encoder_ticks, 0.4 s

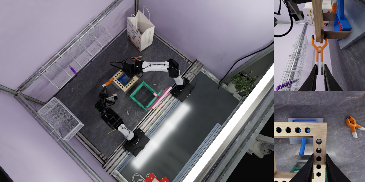R joints 36 114 99 -60 12 36, 381 -75 128, 34 -1 -94, -5 -100 0, 28. L joints -2 124 47 76 54 90, 449 153 114, 57 -82 -1, -2 0 -100, 17. Camera -11 290 1498, 18 -20 -96, -74 -67 0
2454,3341,3176,1370,2188,2457,28,2029,3455,2586,2909,2657,3076,17

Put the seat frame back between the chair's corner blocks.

2454,3341,3176,1370,2188,2457,0,2063,3454,2589,2904,2692,3077,0
